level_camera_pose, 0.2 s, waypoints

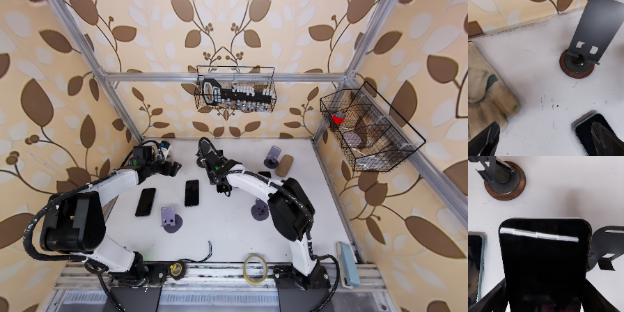R -57 690 444, -6 84 55, 99 -2 14, 71. L -312 672 506, 27 68 68, 93 -1 -36, 92. Camera 801, 0 77 64, 100 0 0
R486673361494584555599498514071 L422668376527568568593499464092

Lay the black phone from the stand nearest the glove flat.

R482682351498596527599498514057 L422668376526568568593500464093
